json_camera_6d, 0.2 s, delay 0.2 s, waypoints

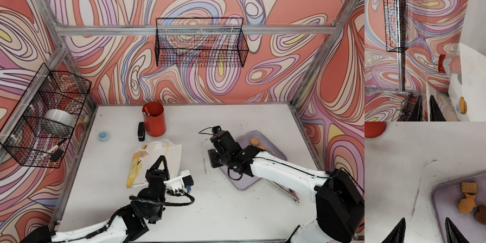R 139 134 873, -17 4 98, 96 -23 17, 52. L -70 131 738, 11 -78 62, 8 62 78, 11. Camera 890, -1 -64 -77
{"right": {"position": [0.139, 0.134, 0.873], "rotation": [-0.231, -0.973, 0.005, 0.959, -0.226, 0.173], "gripper": 0.052}, "left": {"position": [-0.070, 0.131, 0.738], "rotation": [0.991, 0.035, -0.126, 0.077, 0.623, 0.778], "gripper": 0.011}}

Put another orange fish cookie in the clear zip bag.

{"right": {"position": [0.180, 0.137, 0.900], "rotation": [0.090, -0.995, -0.053, 0.990, 0.095, -0.102], "gripper": 0.052}, "left": {"position": [-0.070, 0.132, 0.737], "rotation": [0.992, 0.037, -0.123, 0.072, 0.631, 0.772], "gripper": 0.000}}
